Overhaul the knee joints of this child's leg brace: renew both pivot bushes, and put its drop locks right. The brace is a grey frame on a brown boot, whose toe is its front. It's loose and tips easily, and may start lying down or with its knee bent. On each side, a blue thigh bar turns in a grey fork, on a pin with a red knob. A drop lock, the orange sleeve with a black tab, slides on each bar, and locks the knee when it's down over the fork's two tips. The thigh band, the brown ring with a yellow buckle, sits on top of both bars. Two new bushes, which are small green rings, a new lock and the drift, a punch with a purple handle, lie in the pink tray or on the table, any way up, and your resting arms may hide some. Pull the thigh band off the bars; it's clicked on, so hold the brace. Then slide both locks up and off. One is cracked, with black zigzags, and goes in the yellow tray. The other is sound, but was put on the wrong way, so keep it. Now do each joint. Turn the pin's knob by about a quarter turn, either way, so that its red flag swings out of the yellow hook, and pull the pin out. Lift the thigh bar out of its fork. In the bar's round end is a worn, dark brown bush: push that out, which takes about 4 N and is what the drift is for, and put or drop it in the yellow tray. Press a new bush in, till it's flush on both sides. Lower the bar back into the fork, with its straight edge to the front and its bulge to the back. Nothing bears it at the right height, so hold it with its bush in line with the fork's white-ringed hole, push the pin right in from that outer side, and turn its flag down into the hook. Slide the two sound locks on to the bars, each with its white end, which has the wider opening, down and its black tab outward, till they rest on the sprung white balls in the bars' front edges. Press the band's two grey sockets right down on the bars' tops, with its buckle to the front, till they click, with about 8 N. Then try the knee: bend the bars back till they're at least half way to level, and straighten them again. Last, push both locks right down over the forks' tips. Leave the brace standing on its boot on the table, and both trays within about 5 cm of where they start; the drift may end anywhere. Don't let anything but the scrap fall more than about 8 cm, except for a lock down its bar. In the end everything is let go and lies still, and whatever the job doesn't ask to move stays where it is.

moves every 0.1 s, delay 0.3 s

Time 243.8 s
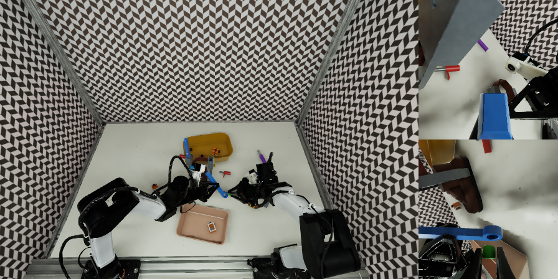C550 R518706345428566520556573462014 L506698351585528545551434445012

R496506490495499502490
R497505489495499502490
R498505488495498502490
R498505487495498502490
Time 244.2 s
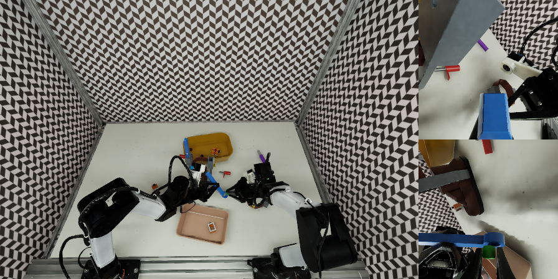C550 R517708347427565520555574461014 L506698351585528545551434445012

R498505487494498502490
R498504488495499501490
R499502491496499501490
R499502493497499500490
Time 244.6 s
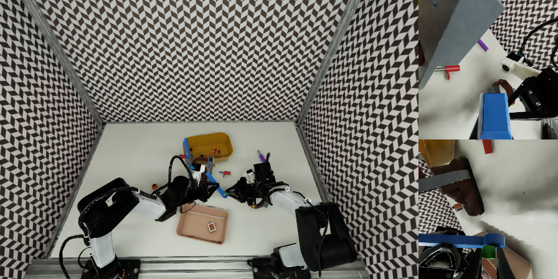C550 R516708346426565520555574461014 L506698351585528545551434445012

R500501496
R500500498
hold
hold
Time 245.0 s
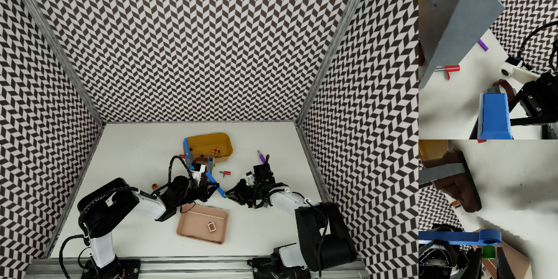C550 R516709344425565517554573459014 L506698351585528545551434445012

hold
hold
hold
hold
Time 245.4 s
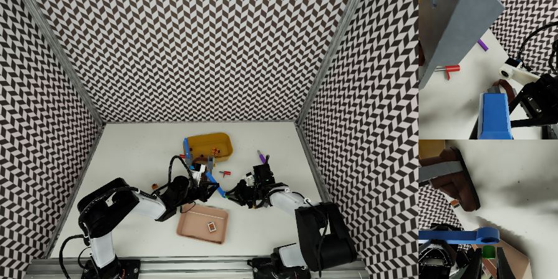C550 R516709344426565516555573459014 L506698351585528545551434445012

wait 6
L501499499501501500490
R500499501 L501498498
R500498502 L501498499
R500499502 L501498499
L501498499
L501498499
L501498499
L501498499
L501498499
L501498500
L500498500
hold
hold
hold
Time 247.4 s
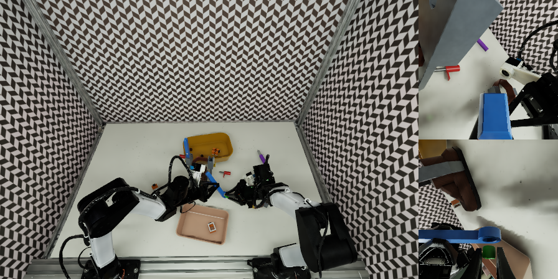C550 R516709344425565516555573459014 L506698351585528545551435444012

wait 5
L501498499
R500500500500500501490 L501497499500501499490
L501497499
L500497500
L501497499
L501497499
L501497499
L501497499
L501497499
L501497500
L501498500
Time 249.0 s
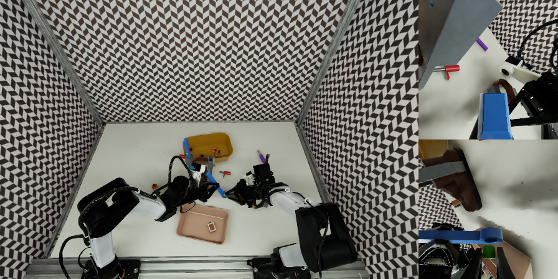C550 R516708344425565516555573459014 L506698351585528545551434444012

L500498500
hold
hold
hold
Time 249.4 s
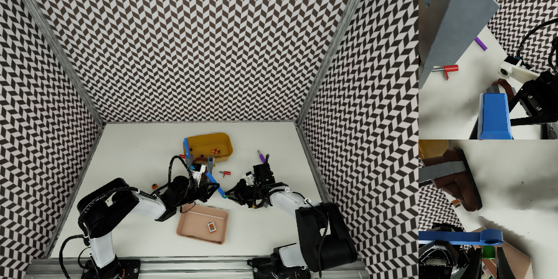C550 R515708344425564516554574460014 L506698351585528544550434444012

hold
hold
R500502499
R500502499
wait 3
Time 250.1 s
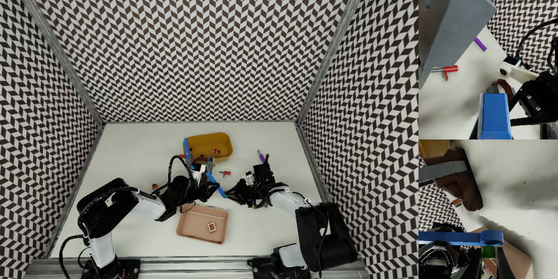C550 R515708344425564516554574460014 L506697351585527544550434444012

hold
L501499499500501499490
L502498499
L502497498501502498490
L502497498
L502496498
L502497498501502498490
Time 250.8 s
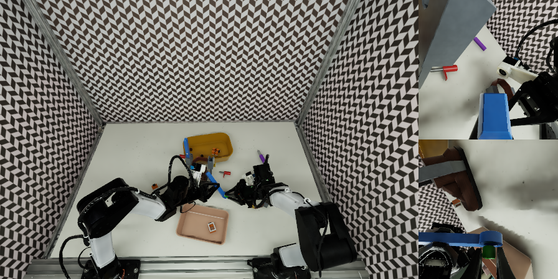C550 R515709344425564516554574460014 L506697351586527544550434444012

L503495497501502498490
R501500500 L504494496501503497490
R501500501500501499490 L505491495502504496490
L506489495502505495490
R501501501 L507488494502505495490
R502501502 L507486493502505494490
R502501502 L507487493502505495490
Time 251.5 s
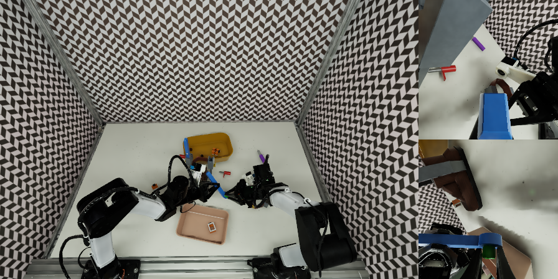C550 R515709344425564516554574460014 L506697351586527543549434443012

L507487494503505495490
L507487494503505495490
L507487494502505495490
L507488494502504495490
L507488494502504495490
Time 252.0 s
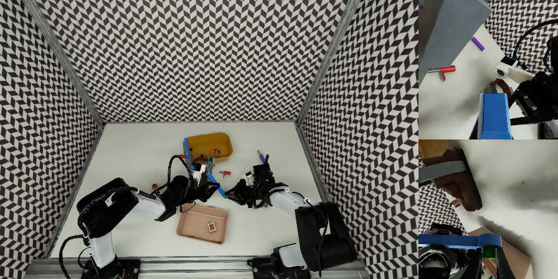C550 R515709344425564516554574460014 L506696351587526542548434443012

L507488494502504495490
L506488495502504495490
L506488495502504495490
L506488495502504495490
R500500500 L504494497502502498490
R499499500 L502498499501500499490
L501500500501499500490
R500499500500500500514
R500499500501500500510
R500499500501500500508
hold
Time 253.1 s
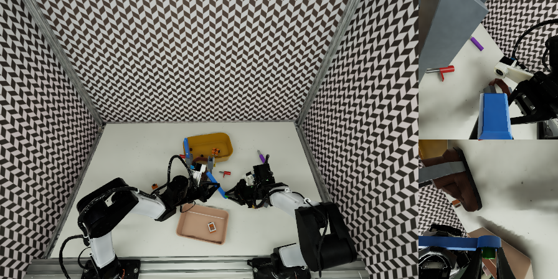C550 R515709344425564516554574459014 L506696350587526542548434442012

hold
hold
L500502502500498501490
L499503504500497502490
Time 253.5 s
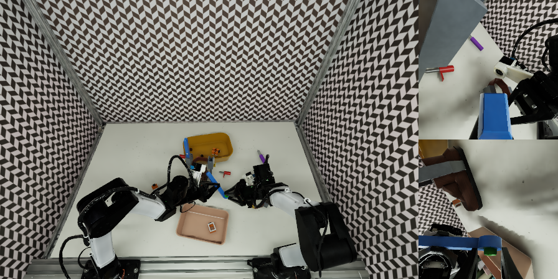C550 R515709344425564516554574459023 L506696350587526542547434442012

L497505505499496502490
L495508507499495503490
L495507507499495503490
L494509508499494504490
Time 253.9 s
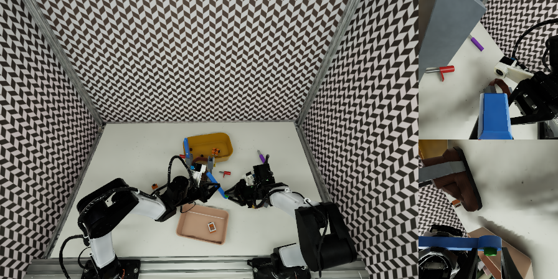C550 R515709344425564516554574459023 L506696350587526543548434442012

L492511509498494505490
L492511509498494505490
L492511509498495505490
L492511509498495505490
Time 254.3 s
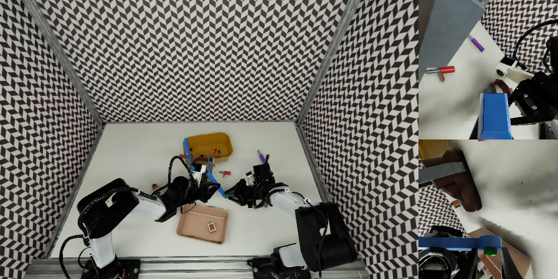C550 R516709344425564517554573459023 L507696350586526544549434443012

L492511509498495505490
L492511508498495505490
L492511508498495505490
L492511508498495505490
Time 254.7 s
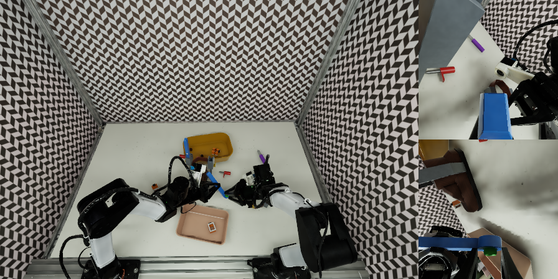C550 R516709344425564517554574460023 L507696350586526544549435443012

L493511508498495505490
L493511507497496504490
L493511506497496504490
L494513504497497505490
L495512502497498504490
L496509501498499503490
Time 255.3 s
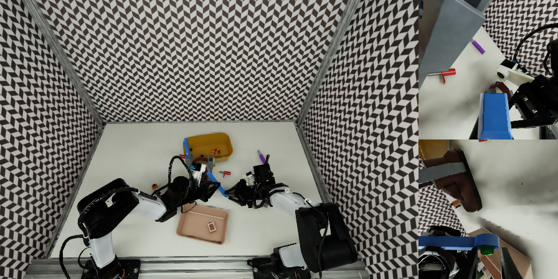C550 R516709344425564517554574460023 L507696351585525546550434443012

L498506500
L498504501
L499502500
L499502500
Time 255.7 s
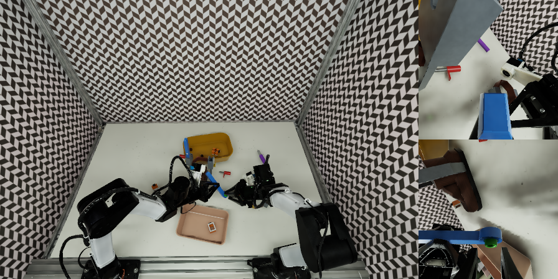C550 R516709344425564517554574460023 L506698352584529547553435446012

hold
hold
L500502499
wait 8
R500500500499500500485
R500500500500500500485
R500500500500500500493
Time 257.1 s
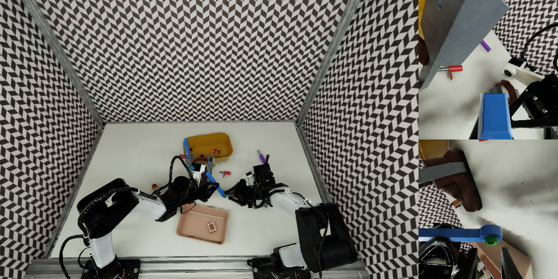C550 R516709344425564517554574460023 L505698352583529547553435446012

hold
hold
hold
L500500500
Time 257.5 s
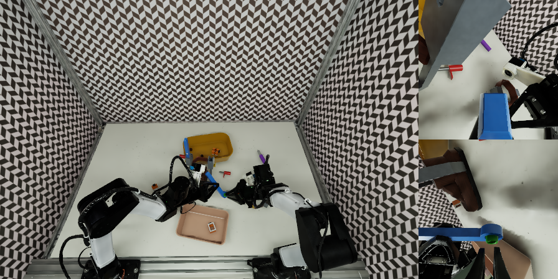C550 R516709344425564517554574460007 L505699352583529547553435446012

R499500499499499500500 L500499500
R499499499 L500498501
R499499498499499501500 L500498501501500499490
R499498500 L500498501
R499498501 L500498501
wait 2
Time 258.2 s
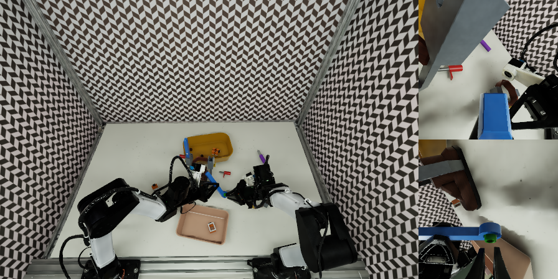C550 R515709343425564516554573459007 L505698352583529547553435446012

hold
L500498500
L501497498500501499490
L502496497500502499490
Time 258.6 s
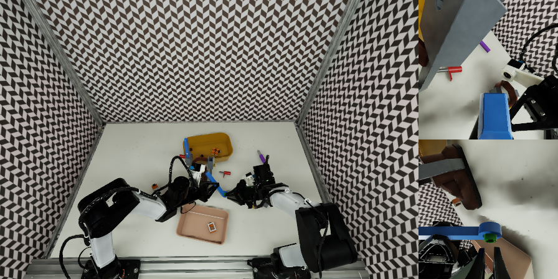C550 R515708343424564515554574459007 L505698352584528547553435445012

L503495497501503498490
L503494497501503498490
L503494497501503498490
L503494497501503498490
